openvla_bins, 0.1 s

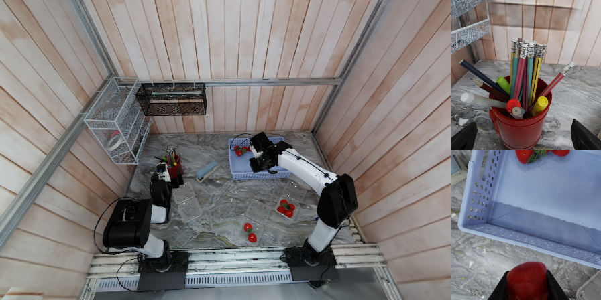R 153 82 886, -11 31 94, 95 -25 19, 34. L -278 105 909, -10 -65 75, 99 -11 3, 94. Camera 900, -1 -63 -78

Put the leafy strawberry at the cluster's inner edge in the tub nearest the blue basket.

127 148 120 128 129 129 85 128 128 128 128 128 128 255
